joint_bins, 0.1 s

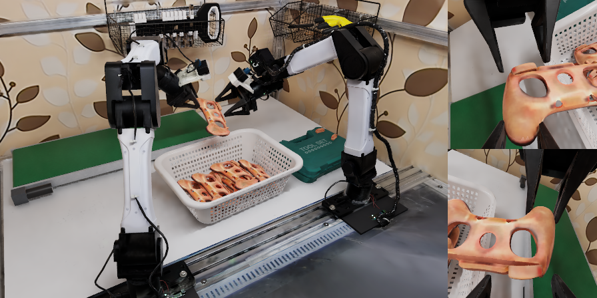R joints 8 100 69 -18 -61 -70, 377 -95 191, 18 92 -35, 92 -3 39, 57. L joints -27 123 122 -65 40 80, 397 -9 218, 1 -72 -69, -90 29 -32, 28. Camera -474 383 634, 74 -42 -52, -49 -87 -1

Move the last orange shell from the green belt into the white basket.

122 127 127 131 128 129 160 128 121 113 135 129 126 0
